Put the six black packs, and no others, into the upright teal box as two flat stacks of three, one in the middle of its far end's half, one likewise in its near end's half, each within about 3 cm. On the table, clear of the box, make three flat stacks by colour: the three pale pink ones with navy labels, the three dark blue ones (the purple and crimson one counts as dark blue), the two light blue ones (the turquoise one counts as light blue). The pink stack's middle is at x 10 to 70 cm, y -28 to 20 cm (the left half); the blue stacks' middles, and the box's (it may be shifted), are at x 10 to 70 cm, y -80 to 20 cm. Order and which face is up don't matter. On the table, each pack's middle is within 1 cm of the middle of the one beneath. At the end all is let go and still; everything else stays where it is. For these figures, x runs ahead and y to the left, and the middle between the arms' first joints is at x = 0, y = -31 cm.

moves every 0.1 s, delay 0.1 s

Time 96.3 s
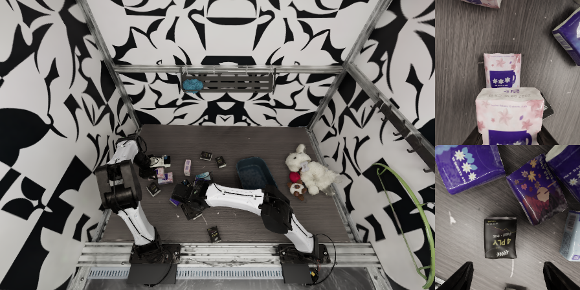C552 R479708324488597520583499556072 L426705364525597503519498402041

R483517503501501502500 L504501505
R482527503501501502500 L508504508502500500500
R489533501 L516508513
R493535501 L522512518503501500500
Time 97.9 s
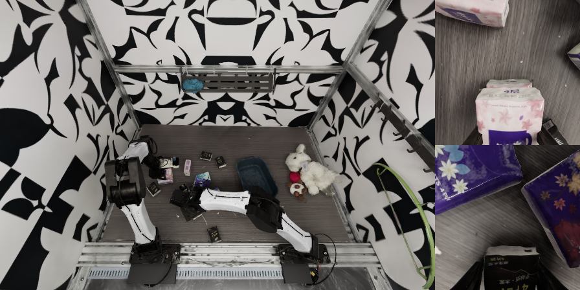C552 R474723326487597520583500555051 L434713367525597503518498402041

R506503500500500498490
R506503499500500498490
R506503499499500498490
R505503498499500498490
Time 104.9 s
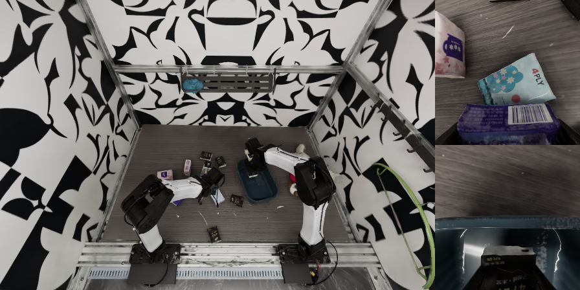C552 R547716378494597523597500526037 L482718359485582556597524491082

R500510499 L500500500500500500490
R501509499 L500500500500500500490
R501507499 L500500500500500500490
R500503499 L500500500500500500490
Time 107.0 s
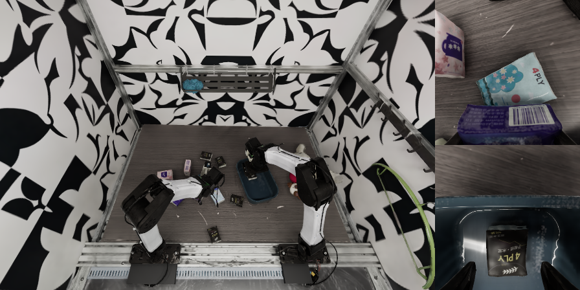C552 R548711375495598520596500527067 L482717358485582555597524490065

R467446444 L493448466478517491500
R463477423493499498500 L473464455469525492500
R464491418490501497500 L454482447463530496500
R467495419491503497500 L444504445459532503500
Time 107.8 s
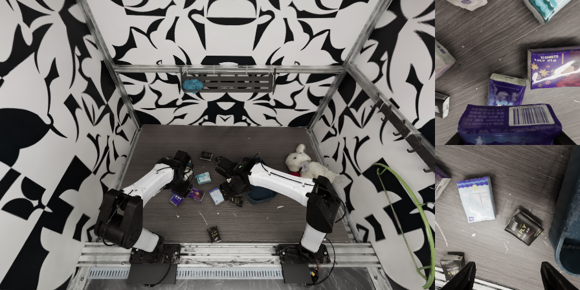C552 R518697333494599510593502538067 L457706341497600506588506453065

R459506429492506495500 L498493491493513498500
R458505434494506498500 L503494493496508498500
R461507438495506499500 L504494495497504498500
R477518459496506498500 L503495496498502498500
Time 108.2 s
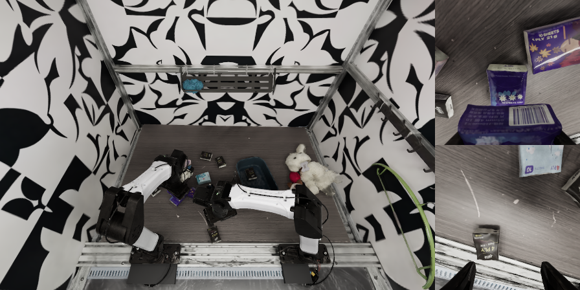C552 R501702306499600502592501540067 L455706339497600500581502441065

R491526478496506496500 L503495496498501498500
R499518494498506497500 L503496497
R502509502499505498500 L502497498
R502502503500504499500 L501498499
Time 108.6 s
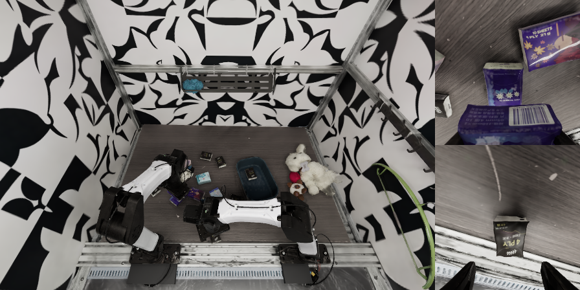C552 R498709298502600499593499537067 L456705339499600498580500440065

R503499503
R504499503
R505499503
R505499503
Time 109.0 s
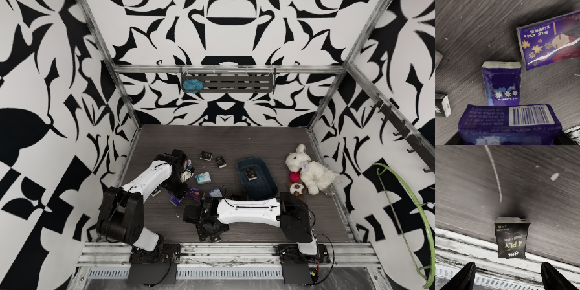C552 R498709299501600499593500536067 L456705338499600497580499440065

R504499503
R504499502
R503499501
R502499500
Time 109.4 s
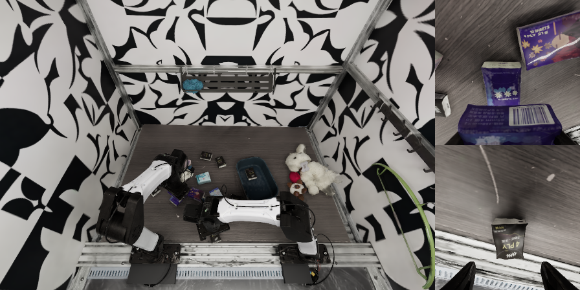C552 R498709299502600498594499535067 L456705338499600497580499440065

hold
hold
hold
hold
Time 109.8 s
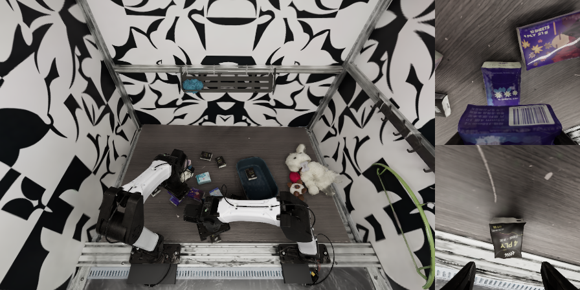C552 R499709299503600498594498535067 L456705338499600497580499440065

R496505500501499502500 L499505506502500500500
R493511499501498504500 L498510512504500499500
R492521499501497504500 L497519512503500500500
R491528499501495505500 L496529508
R492532499501495504500 L496531499497500501500
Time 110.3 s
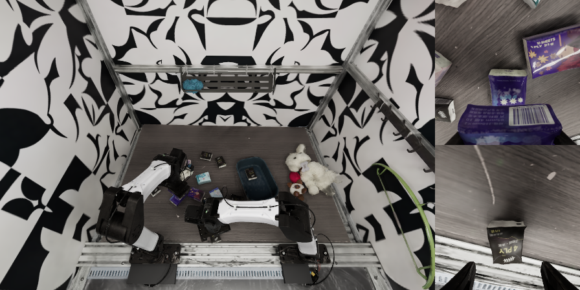C552 R499713299502600499594499535067 L456708342500600502581501441065

R494535499501495502500 L495528494496500501500
R496530500500496501500 L497518496
R497524499500497500500 L498512497
R496514500501497501500 L498509497
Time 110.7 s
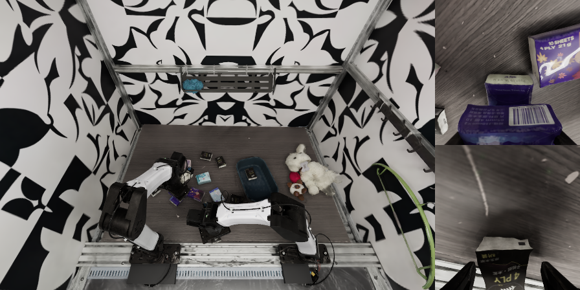C552 R500722299503600498593498536067 L455712341500600501581501442065

R496508500501497501500 L498509495
R496505500501497501495 L498509495497501501500
R497505500501497501495 L498509494497501501500
R498505500501497501490 L498508495497500501500
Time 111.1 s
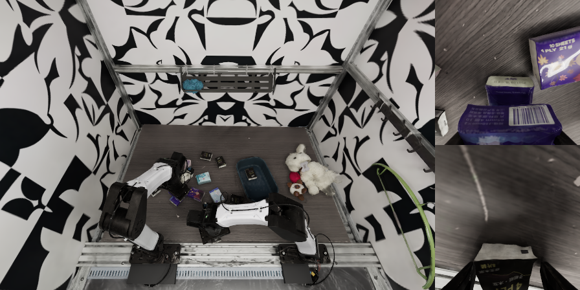C552 R500723299502600498593498536064 L455713341500600500581501441065

R498505499500497501490 L498505497
R498504499500498500490 L499502499
R500504499500499500490
R501504499500499499490
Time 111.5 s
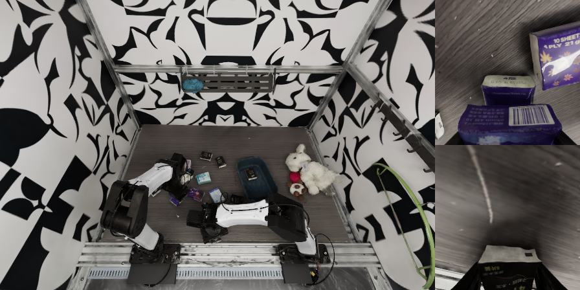C552 R498723299500600499592500538048 L455714340499600498581500441065

R502503499500500498490
R503503499500500498490
R503503499500500498490
R503503499500500498490
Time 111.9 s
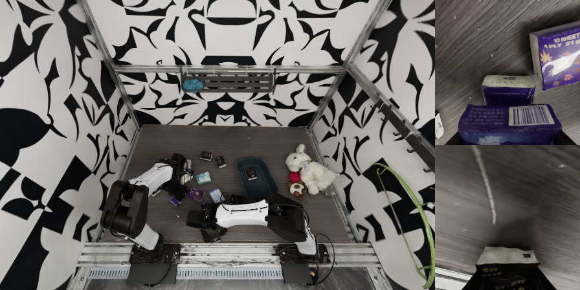C552 R498723299500600499592500539036 L455714340499600498581500441065

R503503499500500498490
R503503499500500498490
R503503499500500498495
R503503499500500498495
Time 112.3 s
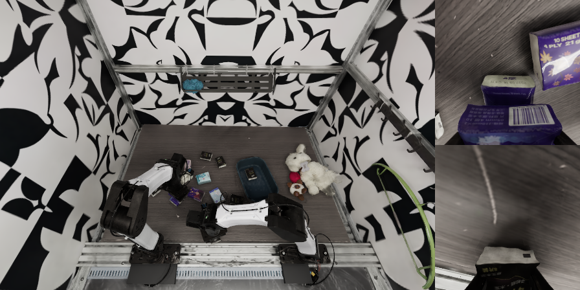C552 R498723299500600499592500539033 L455714340499600498581500441065

R503503499500500498495 L500503500
R503503499499500498505 L500506500
R503503499 L500505500500500500523
R503503499 L500503501500500500523
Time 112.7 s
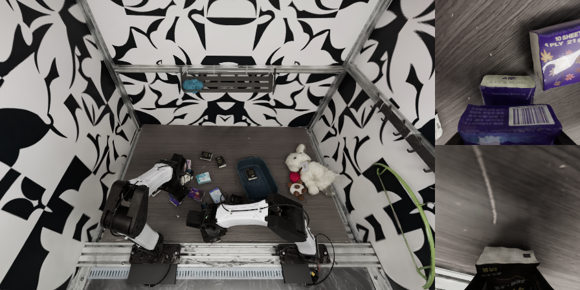C552 R498723299500600499592500539034 L454716339499600498581499441072

R503503499 L501501502501500500514
R503503499 L501501502
R503503499 L500501502
R503503499
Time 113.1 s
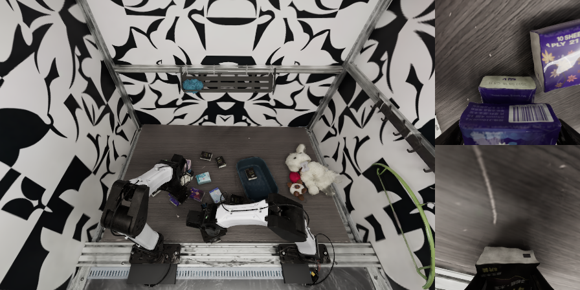C552 R498723299500600499592500539034 L454716340499600498581500441086

R507479498 L500482500502500500500
R512454498500500499500 L500464499504500499500
R514431501500501500500 L515460512505509496495
R509409507501502505500 L530462528506518493495
